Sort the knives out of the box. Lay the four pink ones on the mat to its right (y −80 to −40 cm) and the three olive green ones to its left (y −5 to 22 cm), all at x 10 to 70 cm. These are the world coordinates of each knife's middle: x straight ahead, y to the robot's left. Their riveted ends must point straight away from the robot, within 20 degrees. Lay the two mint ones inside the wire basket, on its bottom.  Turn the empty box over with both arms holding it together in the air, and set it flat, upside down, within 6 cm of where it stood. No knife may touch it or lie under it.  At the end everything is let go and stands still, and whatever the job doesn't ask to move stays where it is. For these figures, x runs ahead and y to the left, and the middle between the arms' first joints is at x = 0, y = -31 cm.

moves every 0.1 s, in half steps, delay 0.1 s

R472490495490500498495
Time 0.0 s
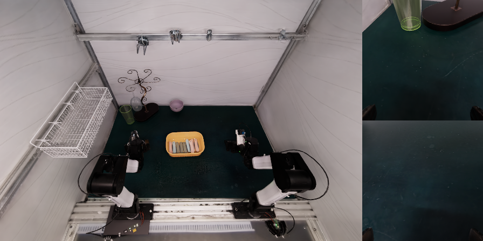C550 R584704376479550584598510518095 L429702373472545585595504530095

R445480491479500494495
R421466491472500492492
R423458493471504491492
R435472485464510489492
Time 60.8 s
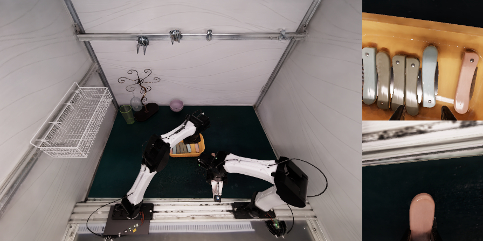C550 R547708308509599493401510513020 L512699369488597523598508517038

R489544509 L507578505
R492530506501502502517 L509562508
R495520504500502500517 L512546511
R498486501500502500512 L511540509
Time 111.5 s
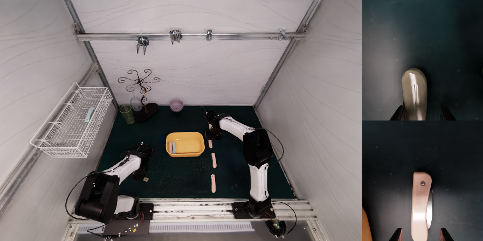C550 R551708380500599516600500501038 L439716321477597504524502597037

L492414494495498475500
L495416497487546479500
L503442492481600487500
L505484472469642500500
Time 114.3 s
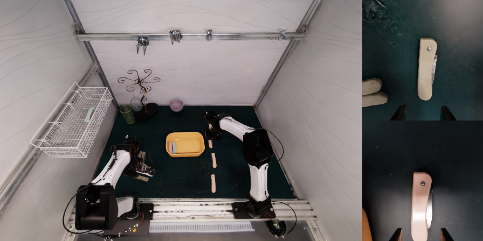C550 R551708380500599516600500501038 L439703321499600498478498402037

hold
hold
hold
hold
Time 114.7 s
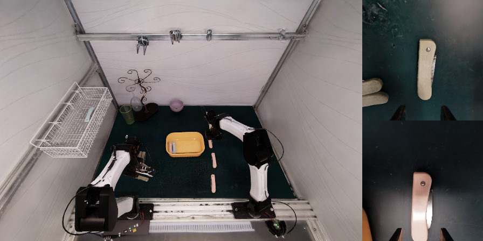C550 R551708380500599516600500501038 L439702320499600499477499403037

hold
L508518494500504500500
L515538484500510500500
L514560485500508500500
L511574488500506500500
L504566502
L504558507
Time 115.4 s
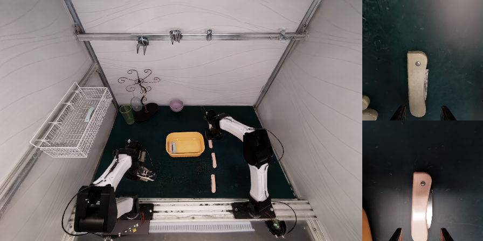C550 R551708380500599516600500501038 L440708317499600498475497403037

L503550510
L504550507
L504538505
L504526502
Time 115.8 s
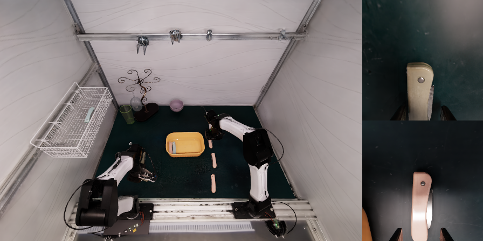C550 R551708380500599516600500501038 L440716318499600499475499403037

L504516502
L505514496
L503514492497502500495
L502512490497502500495
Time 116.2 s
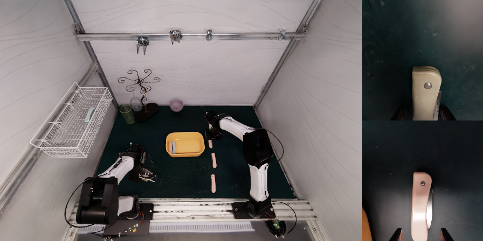C550 R551708380500599516600500501038 L441717319499600501475500403036

L501510492497500500492
L502510493497500500492
L502506493497500500492
L501500492496500501492
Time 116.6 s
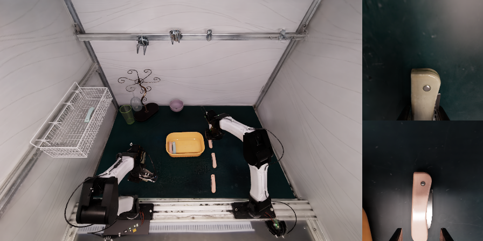C550 R551708380500599516600500501038 L441717319499600501474500403026

L501476492496500501492
L499454493497500500492
L499454493497458500495
L498458501500416500495
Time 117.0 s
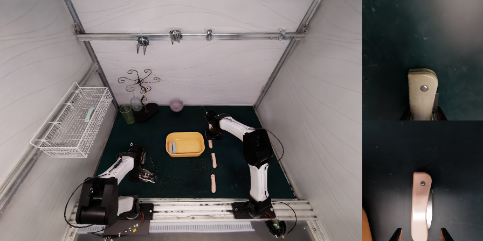C550 R551708380500599516600500501038 L441716318499600499475498403023

L500474503500380500506
L501480502500360500500
L500482506501352502500
L499482508503346500500
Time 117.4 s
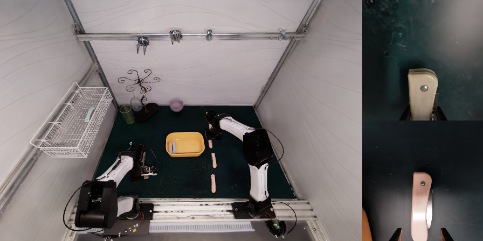C550 R551708380500599516600500501038 L441714317499600497517498401023

L501482510504344502500
L499482511504344502500
L499482511504344502500
L498482513504342502500
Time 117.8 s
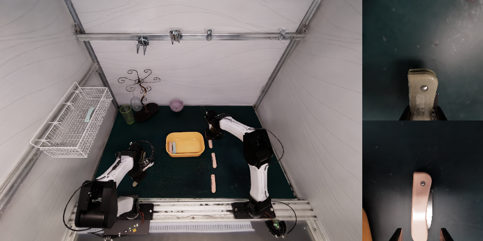C550 R551708380500599516600500501038 L441714316500600496583498444023

L499492514504384502500
L497500515505426503500
L497510515505460503500
L496518514505478503500
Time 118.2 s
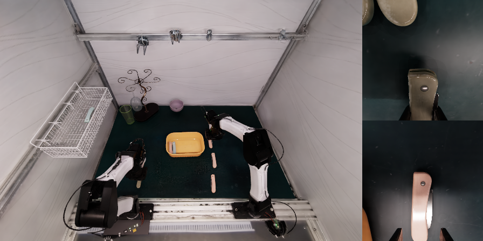C550 R551708380500599516600500501038 L442715316501600496600499493023

L496512514505488503515
L495502515507492502515
L494494518507494502510
L495492515505496503500
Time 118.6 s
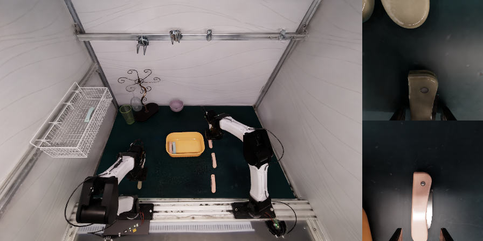C550 R551708380500599516600500501038 L442717317501600496600499498037

L495492512505496503500
L495492510505496503500
L493456511505496503500
L495420510
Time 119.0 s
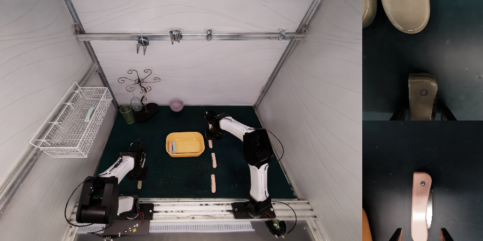C550 R551708380500599516600500501038 L442717317501600497600499499037

L516414528507498502495
L537428540507498505495
L552454540501496504500
L535474525498494507500
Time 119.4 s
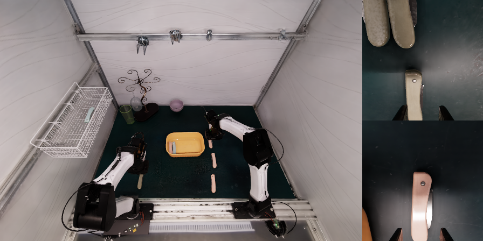C550 R551708380500599516600500501038 L445706323501600503600499499033

L531472534502490506500
L535468544506490508500
L544460557509490508500
L533470545508492506500
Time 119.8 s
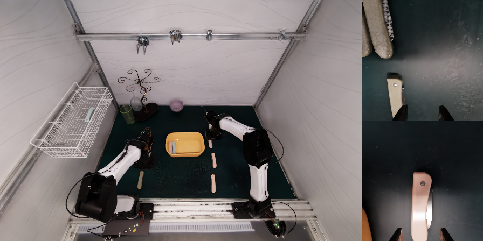C550 R551708380500599516600500501038 L454702329500600503600500499033

L532470546509490508500
L537472550509490508500
L547466565511492509500
L536472551509492508500
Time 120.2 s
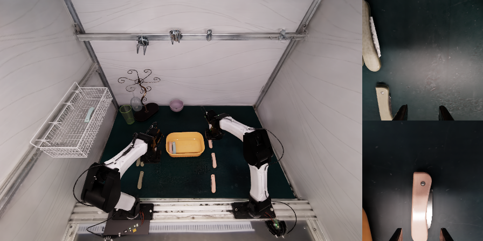C550 R551708380500599516600500501038 L461698336499600507600501501033

L533478551509492508500
L536484551509492508500
L549484563512492508500
L539486551511494507500
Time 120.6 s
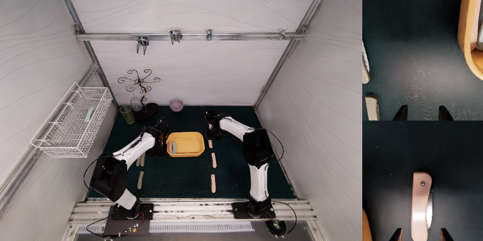C550 R551708380500599516600500501038 L469696344497599510600503503033

L538490554512492508500
L541496560512492508500
L548500569515492508500
L538500554512494508500
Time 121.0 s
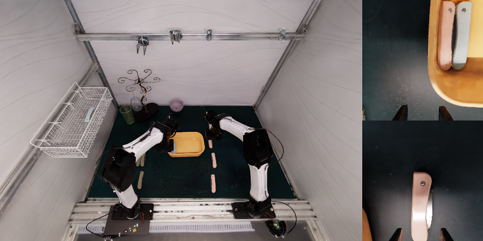C550 R551708380500599516600500501038 L477695352495599514600504506033

L530498548514494507500
L525496545512494505500
L525498547512496505500
L522500541511496507500
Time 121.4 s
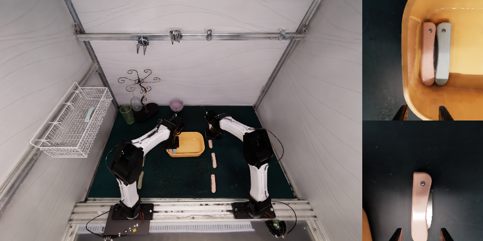C550 R551708380500599516600500501038 L483696358493598517600505507033

L518500537511498507500
L514496532510498505500
L512496529510498505500
L512496529510498505500
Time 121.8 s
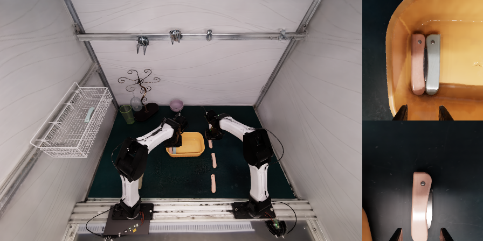C550 R551708380500599516600500501038 L486697361493598519600506508033

L512498526508498506500
L512498526508498506500
L507496523507498505500
L501496517507498505500
